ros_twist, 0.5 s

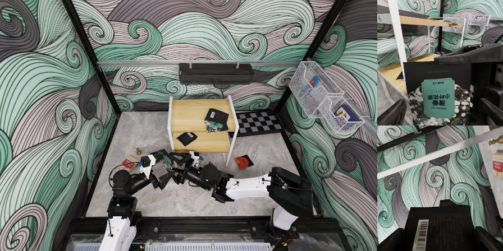R 214 148 241, 49 87 6, -22 19 -96, 87. L 204 166 235, 59 -80 -1, -80 -59 7, 92. Camera -131 74 890, 64 0 -76, 0 -100 0

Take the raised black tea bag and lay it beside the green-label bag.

right_twist: {linear: {x: 0.000, y: 0.000, z: 0.000}, angular: {x: 0.00, y: 0.00, z: 0.00}}
right_gripper: {position: 0.082}
left_twist: {linear: {x: 0.000, y: 0.000, z: -0.001}, angular: {x: 0.00, y: 0.00, z: 0.00}}
left_gripper: {position: 0.093}
